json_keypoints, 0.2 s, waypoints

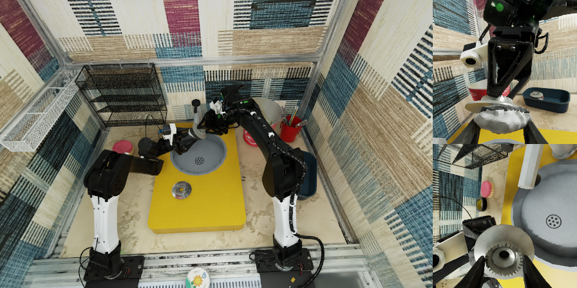R 441 -32 255, 24 73 -64, 13 -67 -73, 41. L 427 11 236, 21 -94 27, -95 -26 -16, 45. Camera -147 -75 853, 64 -1 -77, -4 -100 -2
{"right": {"points": [412.0, -120.0, 331.2, 437.3, -11.4, 277.2, 445.1, -52.8, 232.5]}, "left": {"points": [402.4, 123.6, 204.3, 396.2, 2.3, 231.0, 458.6, 19.0, 241.2]}}

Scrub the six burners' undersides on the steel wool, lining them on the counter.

{"right": {"points": [415.7, -103.0, 342.4, 437.9, 1.3, 282.3, 443.8, -31.3, 247.3]}, "left": {"points": [401.9, 124.2, 205.4, 397.2, 3.5, 232.3, 454.9, 18.6, 242.2]}}
